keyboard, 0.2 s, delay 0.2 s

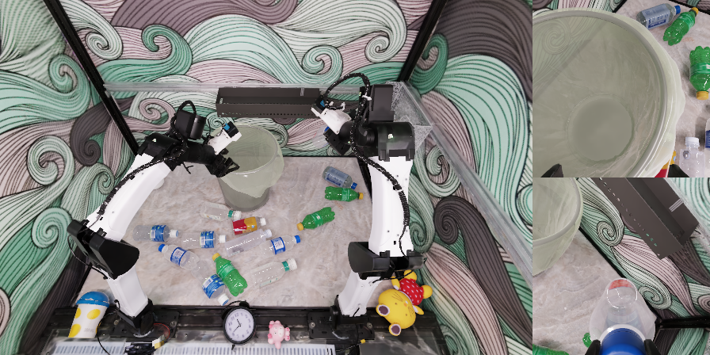R 183 430 536, -25 57 79, 66 -50 57, 28. L -111 541 532, 58 66 48, 56 10 -82, 70. Camera 879, 0 76 64, 100 0 0

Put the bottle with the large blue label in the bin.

R> d1 r1 w1 q1 l2 x5 L> d4 f3 k1 e1 x1
